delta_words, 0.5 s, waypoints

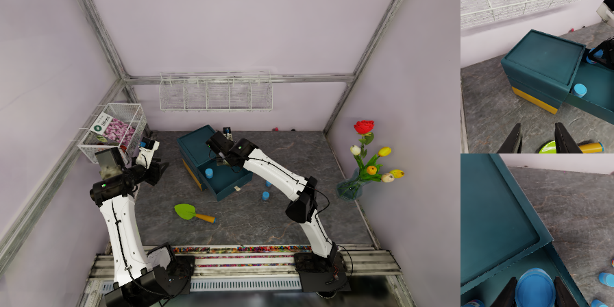R -4 653 512, -5 75 66, 100 -1 10, 32. L -245 560 402, 40 51 76, 89 -1 -46, 34. Camera 891, 1 78 62, 100 -1 0

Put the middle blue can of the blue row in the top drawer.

R left 5 down 10 away 3 tipaway 1 tipleft 1 close 6 L right 0 open 1
